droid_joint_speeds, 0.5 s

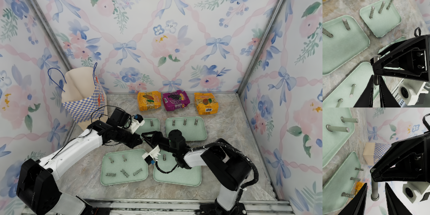R joints 39 101 38 57 -24 -99, 315 38 158, 44 89 -11, -3 14 99, 39. L joints -31 88 71 -44 20 -1, 290 64 159, 19 -52 -83, -61 -73 31, 11. Camera -103 -56 878, 64 1 -76, -3 -100 -3

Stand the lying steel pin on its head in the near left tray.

[0.00, 0.00, 0.00, -0.01, 0.01, 0.00, 1.00, 0.00, 0.00, 0.00, 0.00, 0.00, 0.00, 1.00]
